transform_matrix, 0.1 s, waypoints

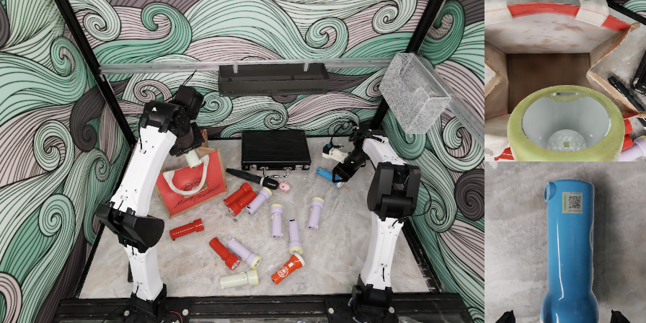R 467 -345 61, 16 19 -97, 73 -69 -2, 62. L 394 208 318, 49 13 -86, 43 -90 11, 34. Camera -161 25 879, 66 2 -75, -1 -100 -3
right matrix: 0.667 0.728 0.158 0.467 0.702 -0.685 0.195 -0.345 0.250 -0.019 -0.968 0.061; gripper: 0.062
left matrix: 0.755 0.431 0.494 0.394 0.424 -0.896 0.133 0.208 0.500 0.110 -0.859 0.318; gripper: 0.034

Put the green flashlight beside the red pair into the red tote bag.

right matrix: 0.656 0.730 0.193 0.483 0.706 -0.684 0.184 -0.339 0.267 0.016 -0.964 0.030
left matrix: 0.822 0.293 0.489 0.442 0.249 -0.956 0.153 0.237 0.513 -0.004 -0.859 0.298; gripper: 0.018
